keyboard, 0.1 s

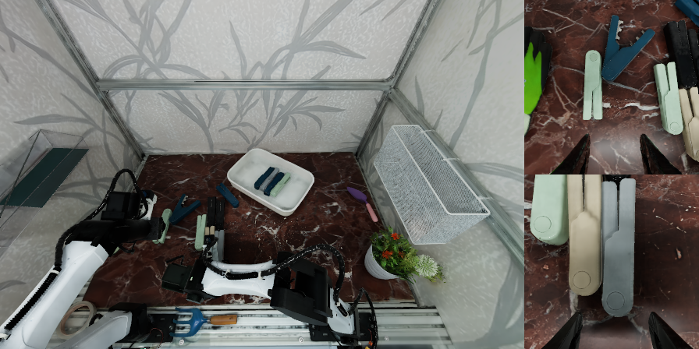R -156 751 210, -4 87 49, 100 -1 10, 57. L -354 648 310, 0 87 49, 100 0 1, 46. Camera 795, 0 77 64, 100 0 0

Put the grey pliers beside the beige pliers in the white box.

R> a1 f1 w4 L> x1
